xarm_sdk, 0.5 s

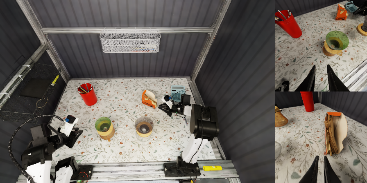R 387 -229 76, 43 81 -40, 88 -48 -3, 14. L 168 259 201, 66 -38 -64, -50 -87 0, 28. Camera -127 -57 884, 63 -1 -77, -3 -100 -1
right.set_servo_cartesian([386.9, -229.1, 75.7, -175.8, -66.2, 57.7])
right.set_gripper_position(127)
left.set_servo_cartesian([167.5, 258.9, 200.5, 179.6, -50.0, -29.5])
left.set_gripper_position(249)

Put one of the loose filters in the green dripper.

right.set_servo_cartesian([407.0, -230.9, 67.1, -187.2, -70.4, 71.3])
right.set_gripper_position(124)
left.set_servo_cartesian([166.5, 256.3, 201.6, 179.5, -50.5, -30.4])
left.set_gripper_position(248)
